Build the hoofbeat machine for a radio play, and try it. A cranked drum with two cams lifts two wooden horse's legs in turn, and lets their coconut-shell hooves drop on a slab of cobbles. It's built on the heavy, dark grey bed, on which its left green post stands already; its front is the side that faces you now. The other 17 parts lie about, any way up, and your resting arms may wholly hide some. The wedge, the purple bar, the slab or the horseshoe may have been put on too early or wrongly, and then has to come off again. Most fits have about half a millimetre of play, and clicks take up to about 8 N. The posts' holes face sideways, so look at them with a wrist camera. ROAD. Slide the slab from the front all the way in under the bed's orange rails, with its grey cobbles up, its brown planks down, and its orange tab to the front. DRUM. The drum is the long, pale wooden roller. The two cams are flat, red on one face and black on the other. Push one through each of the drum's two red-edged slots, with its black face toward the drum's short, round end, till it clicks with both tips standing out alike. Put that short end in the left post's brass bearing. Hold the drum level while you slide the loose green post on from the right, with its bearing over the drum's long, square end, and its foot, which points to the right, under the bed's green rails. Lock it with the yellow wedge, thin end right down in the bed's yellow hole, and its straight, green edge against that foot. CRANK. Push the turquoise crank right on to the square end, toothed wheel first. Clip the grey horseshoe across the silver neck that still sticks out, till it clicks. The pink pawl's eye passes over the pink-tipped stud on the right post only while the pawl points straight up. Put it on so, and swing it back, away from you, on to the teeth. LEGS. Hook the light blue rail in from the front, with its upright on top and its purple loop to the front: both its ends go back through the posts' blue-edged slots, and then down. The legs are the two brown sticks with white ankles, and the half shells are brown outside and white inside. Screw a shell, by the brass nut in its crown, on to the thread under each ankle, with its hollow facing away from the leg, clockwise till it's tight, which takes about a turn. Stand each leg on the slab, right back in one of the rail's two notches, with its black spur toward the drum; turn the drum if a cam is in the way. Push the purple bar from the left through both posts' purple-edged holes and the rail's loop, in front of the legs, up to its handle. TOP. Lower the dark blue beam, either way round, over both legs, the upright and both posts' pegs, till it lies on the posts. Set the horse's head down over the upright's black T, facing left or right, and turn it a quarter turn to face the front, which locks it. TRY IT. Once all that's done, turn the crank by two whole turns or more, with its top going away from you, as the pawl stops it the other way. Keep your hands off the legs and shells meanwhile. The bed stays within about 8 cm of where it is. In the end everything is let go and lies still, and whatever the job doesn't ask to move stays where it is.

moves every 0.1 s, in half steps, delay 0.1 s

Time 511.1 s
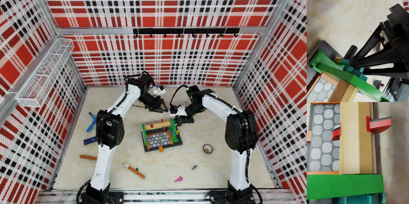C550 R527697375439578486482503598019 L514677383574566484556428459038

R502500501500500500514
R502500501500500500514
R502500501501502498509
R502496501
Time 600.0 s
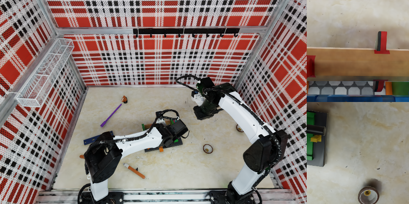C550 R559676367493598517595501532014 L507690361491576565598494521012

L498510492
L497510494495502504500
L497510494
L497510494
L497510494
L497510494
L497504498499500502490
L498496503503498499490
L498496503503498499514
L498498503500498500508
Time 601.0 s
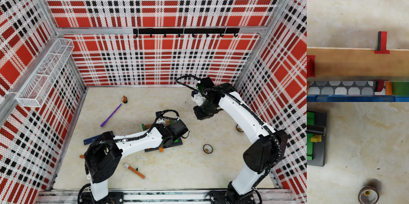C550 R559676367493598517595501532014 L507690361491576565598494521013

L498496503500498500505
L505490503
L505490503
L505490503
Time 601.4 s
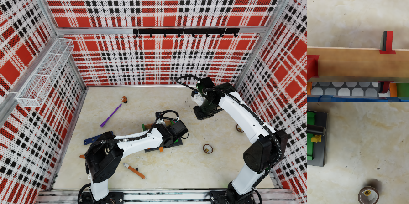C550 R559676367493598517595501532014 L506691361489575565597496522019

L507490504
L506474485
L506456466499500497500
L510446459
L515434462504502493500
L513436482509500489500
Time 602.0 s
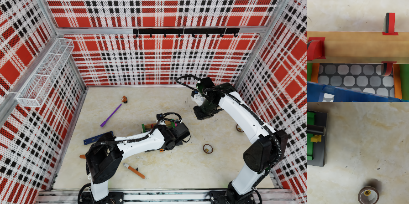C550 R559676367493598517595501532014 L507691355486577562598501521019

L512442500511498485500
L510446511513496482500
L514446515515496483500
L516446516516496481500
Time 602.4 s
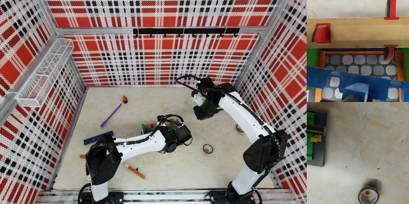C550 R559676367493598517595501532014 L506690352485578560598503520019

L516446516516498481500
L514452515514498485500
L513466514512498488500
L509484512509498493500
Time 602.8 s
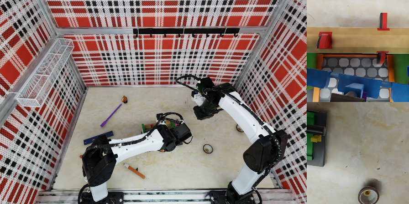C550 R559676367493598517595501532014 L508683353490577563598495521019

L503498506
L500502504
L499504502
L497504501
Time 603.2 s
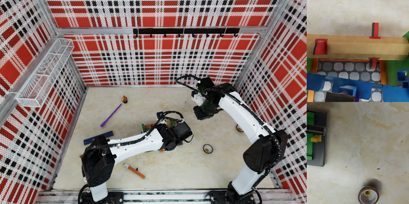C550 R559676367493598517595501532014 L509682354491575565597493521019

L498506499
L497506498
L497506498
L497506498
L497506498
L497506498
L497506498
L498506499
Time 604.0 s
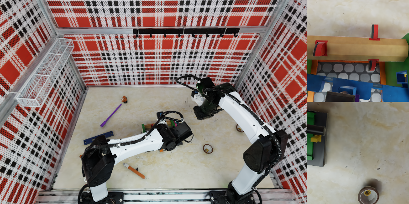C550 R559676367493598517595501532014 L508682354491575565597493521019

L498504499
hold
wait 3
L500502500499500502521
L500502500499500502521
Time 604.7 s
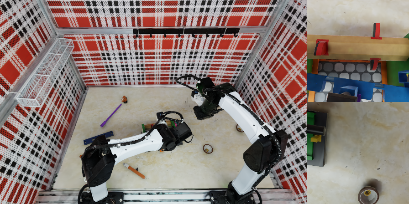C550 R559676367493598517595501532014 L508683354491575565597494521029

L500502500500500500511
hold
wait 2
L501506505499510497500
L503512511499518495500
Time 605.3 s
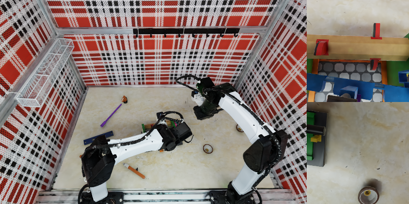C550 R559676367493598517595501532014 L508683354491575565598494521040

L503514511497524494500
L506502513498528487500
L511496516499524486500
L513500517499520486500
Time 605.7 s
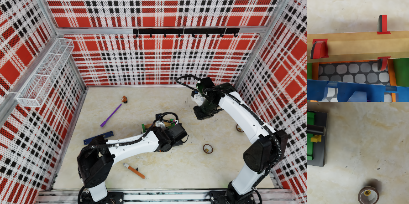C550 R559676367493598517595501532014 L506688355496576565599495512040

L515504518499514490500
L510508515498508492500
L511502509498506492490
L511498504497504494490
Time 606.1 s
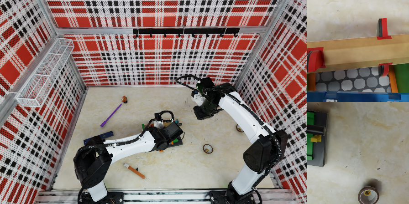C550 R559676367493598517595501532014 L506689357499576565599493509038

L512498503497504494494
L511498502497504494500
L511498502497504494500
L511498502499504495500
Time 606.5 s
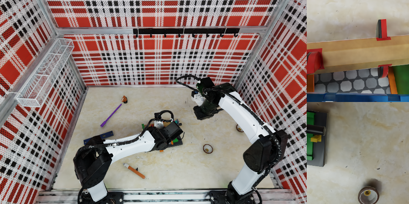C550 R559676367493598517595501532014 L506690358500576565599493509030

L510498503499504495500
L508496502
L503498502
hold
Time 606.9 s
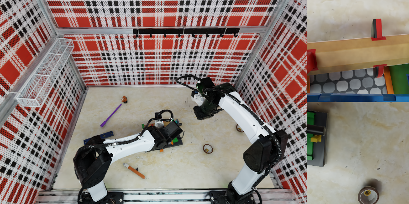C550 R559676367493598517595501532014 L507690358502577564599491508030

hold
hold
hold
hold
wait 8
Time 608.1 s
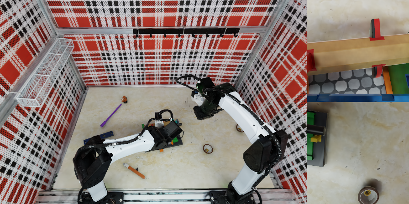C550 R559676367493598517595501532014 L507690358503577564599490507030

hold
L500500500499500502470
L500500500499500502470
L500500500500500500489
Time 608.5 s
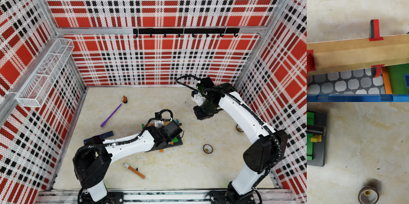C550 R559676367493598517595501532014 L507689358503577564599490507012

L498500499499500502489
L498500499499500502489
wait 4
L496500502501494503490
L493498505500488504490
L491498507500484504490
L490498508501482505490
L488498509501480505490
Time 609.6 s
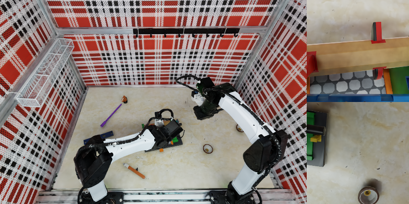C550 R559676367493598517595501532014 L507689358501577564599491510012

L488498509500480507490
L490498508500482507490
L490498508501486505490
L493498505502488504490
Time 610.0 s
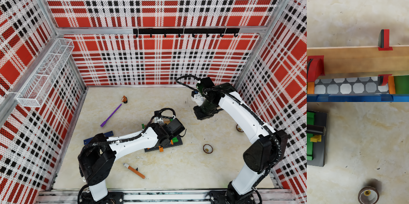C550 R559676367493598517595501532014 L506689360495577563599494516012

L495500504502492504490
L495500504502492501490
L495500504502494501490
L495500504502494501490
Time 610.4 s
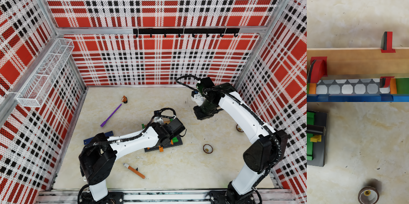C550 R559676367493598517595501532014 L505688360493577563598494518012

L498500503502494501490
L496500502
hold
hold
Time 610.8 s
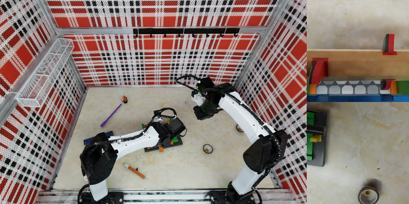C550 R559676367493598517595501532014 L505688360492577563598494520012

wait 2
L500502500500500504490
L501504498500500507490
L501506498499500509490
L501508498499502509490
L501510498499502509490
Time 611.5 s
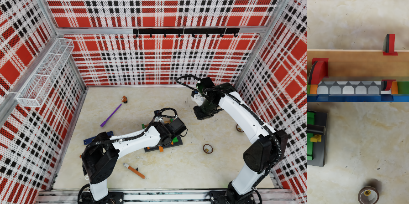C550 R559676367493598517595501532014 L505689360490577563598496520012

L502514497499502509490
L502512497499502506490
L501510498
L501510498
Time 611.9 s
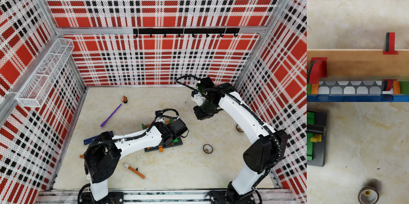C550 R559676367493598517595501532014 L505689360488576563598499520012

L502510497
L502510497
L502510497
L501510498
L501508498
L501506498
L501504498
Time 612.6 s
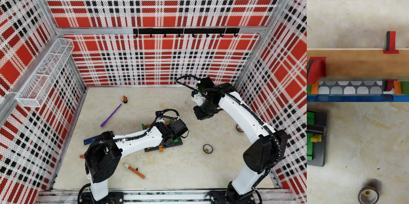C550 R559676367493598517595501532014 L505690360487576563598500520012

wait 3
L500508500497500501508
L500512500
L499518497
L499520495495500501500
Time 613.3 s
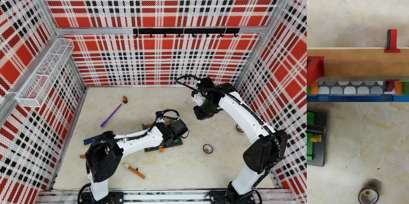C550 R559676367493598517595501532014 L505691360487577563598501520012

L496514495
L496514495
L498514496
L496514495
L496514495
L496514495
L499514495
L499512495
L498512496
L498512496
L499504497500500500490
L500496500
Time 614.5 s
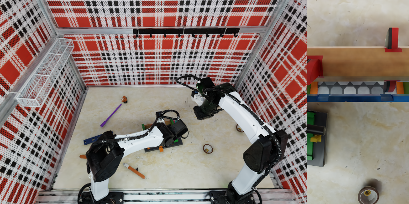C550 R559676367493598517595501532014 L505692360486577563598501520012

L500498500502500501520
L500498500502500501520
L502496501503500499515
L505486503
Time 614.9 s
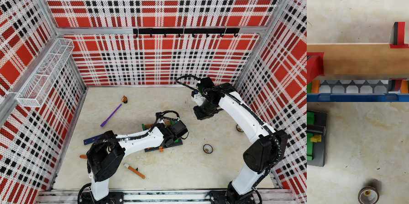C550 R559676367493598517595501532014 L505694360485577561598503520030

L509480505505500496500
L509480505505500496500
L507462488
L506446471504498498500
L509434466
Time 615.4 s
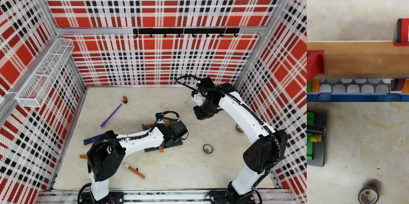C550 R559676367493598517595501532014 L505694359484578561598503521030

L512426463506500497500
L508440479506500497500
L501456491506500497500
L497468501507498500500
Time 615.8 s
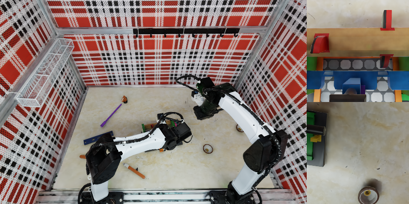C550 R559676367493598517595501532014 L507688354485578560598503520031

L501470503508500498500
L502470504508500498500
L503470506509500496500
L504472505506500497500
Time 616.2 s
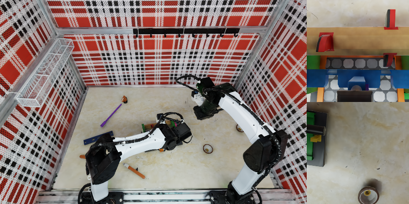C550 R559676367493598517595501532014 L506687354485578560598503521031

L503478502506500497500
L503488502
hold
L501504498
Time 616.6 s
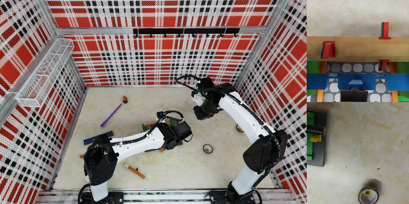C550 R559676367493598517595501532014 L506684355486576563598501521031

L501504498
L501504498
L500504500
L500504500
L500504500
L500504500
L500504500
L500504500
L500504500
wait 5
R514522480498488499540 L475502471495494501511
R527544462496476495540 L452500444492486502511
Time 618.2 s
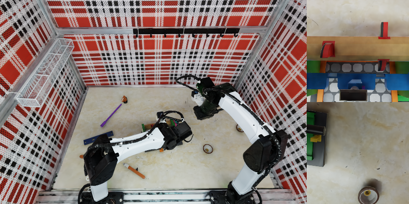C550 R559677367493598517594501533032 L506684354486576563598500522035

R548576431490460494540 L411500411485476503506
R558586416489450496529 L377494389479466500500
R558586416491448499519 L351496390473456498500
R552582424492450502505 L342504394470450496500
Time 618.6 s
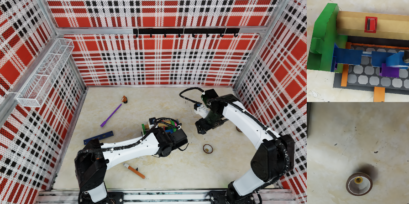C550 R569690354496600506589501547079 L495683343480579558595501531041

R535566444495458504500 L338514401464448495500
R523556458497468505500 L336522404462446494500
R508548475499480506500 L334524415459446490500
R498548480497490505500 L339526419459448487500
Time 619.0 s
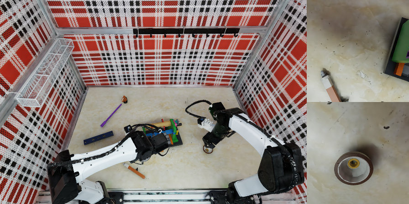C550 R577702344496600499579503562081 L468683330473588540582500557041

R493532489499494506500 L344528430459450483500
R491518495499496506500 L349532437459454479500
R491508495 L353536454465458473500
R493506491 L361538468468464467500
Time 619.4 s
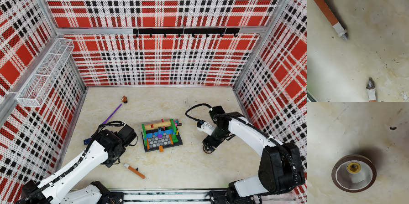C550 R577705344496600500578503563081 L442685324473594521559499580041

R494506490 L371540491477466464500
R495506488 L381542516488468458500
R495506488 L406544538495474460500
R499506490 L427538554504476465500
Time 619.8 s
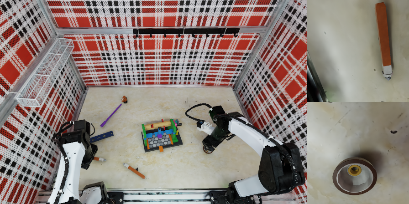C550 R576706344494600501577504564081 L415691320483599500525504597041

R500504493 L455522573512482475500
R500502496 L470512580516482484500
L485512573514486487500
L491520562512486488500
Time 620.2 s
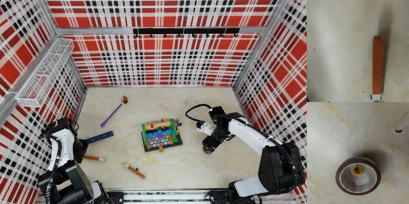C550 R576706343493600500577506564081 L405697329495600497513503599041

L500528539508490491500
L505534524507494492500
L506524513506498494500
L510520503502498492500
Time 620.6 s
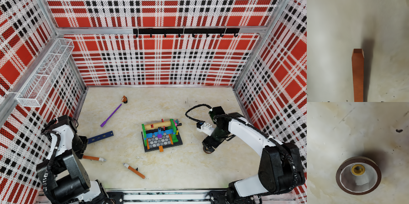C550 R576706343493600499577506564081 L404700333496600499509501600041

L513516501501498491500
L513514501501498491500
L514512499501500491500
L514512496499498490500
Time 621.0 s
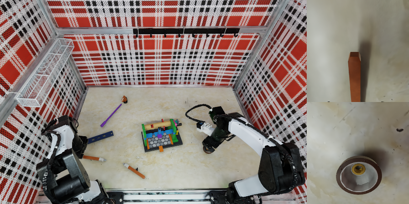C550 R576706343493600499577506564081 L404701333496600500509500600041

L514510496500500493500
L508506498
L505502499
hold
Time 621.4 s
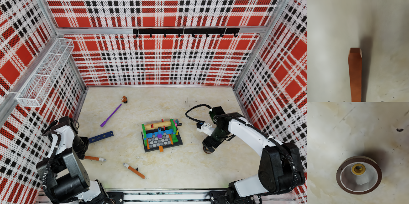C550 R576706343493600499577506564081 L405702333499600500509500600041

hold
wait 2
R501526505500504500500 L495524504502500501500
R500550512500506500500 L489548510505498503500
R497564512 L490562508
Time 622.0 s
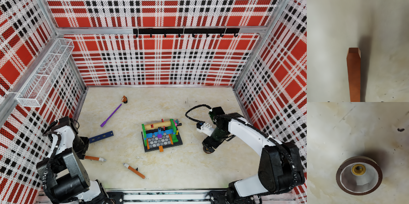C550 R576709342494600497577507563081 L406705333499600500509500600041

R492562518503504502500 L488562512
R492548518506502501500 L489550510503500502500
R492538514506502501500 L493542505502500501500
R493522512506502501492 L494526503502500501491
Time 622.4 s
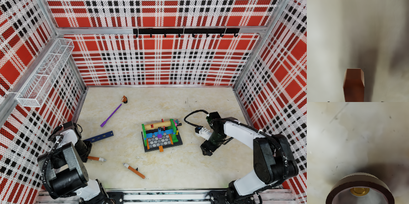C550 R576718341494600494578508562081 L406714333500600500509500600041

R496510511506502501492 L495514501502498501491
R495502513506502501495 L494504503502498501495
R496500511 L495502501
R496500507 L496502500
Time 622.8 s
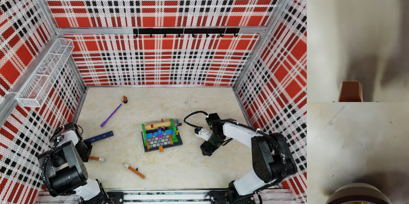C550 R576720342494600495578508562074 L406716333500600500509500600033

R496500507 L497502498
R497500505 L497502498
R498500503
hold
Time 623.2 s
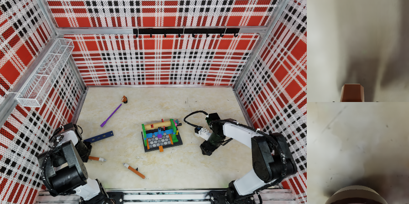C550 R576720343494600497579507561074 L405716333500600500508500600033

hold
hold
hold
R498500499500500500460 L500500500500500500467
R498500499500500500460 L500500500500500500467
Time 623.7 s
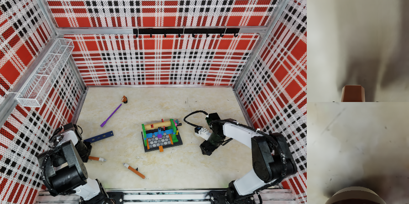C550 R576720343494600497579507561054 L405716333500600500508500600013

R500500500500500500460 L500500500500500500487
R500500500500500500460 L500500500500500500487
R500500500500500500460 L500500500499500502487
hold
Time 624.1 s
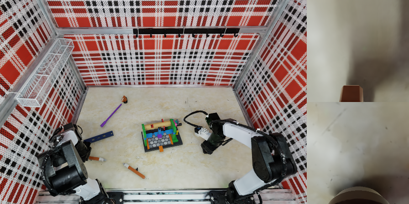C550 R576720343494600497579507561055 L405716333500600500508500600014

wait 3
R500476496497498501490 L502480497
R502454489 L505458491497500498490
R488440488501494503490 L515448495500500496490
R474428497508490507490 L521442503504502493490
R439416497520478514490 L550450506510502483490
R413410493527468521490 L578458506513502470490
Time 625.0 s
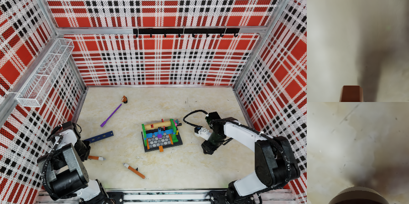C550 R574715341493600496576508564055 L406711332501600500508500600014

R386396484534456529490 L620456505516500454490
R370386484539450537490 L651452503516500440490
R360378483540446539490 L675450498511500430490
R356374485540444542490 L686450491503500423490
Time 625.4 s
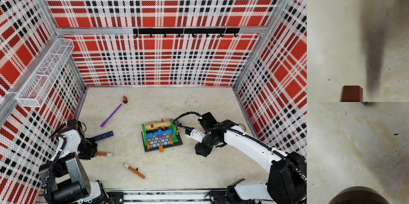C550 R556702337481598508558505581055 L422705335519598509510489599014

R353372486541442545490 L687450489494500420490
R353368486542440548490 L684448490489500420490
R350364487541438552490 L682444490479502421490
R350358487542438555490 L679440491474504422490
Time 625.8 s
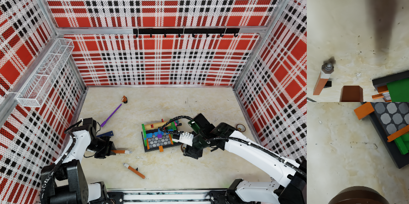C550 R534688332461591512529500596055 L449701334551586506512487598014

R368368492538446550490 L664444496471504427490
R383382494534452545490 L649444503471504434490
R407410501525466536490 L614450507476504449490
R423430506521474531490 L586458508483506462490
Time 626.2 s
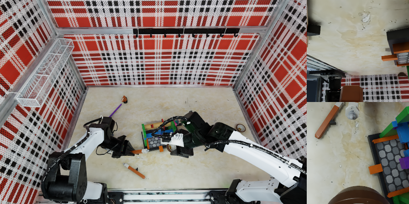C550 R513673329440580509502489599055 L475698331574565487517500599014

R438454510516484523490 L553460512493502473490
R445470514514492520490 L532466512498500480490
R456468516512496519490 L521468508500498484490
R466464515512496519490 L517470507499498486490
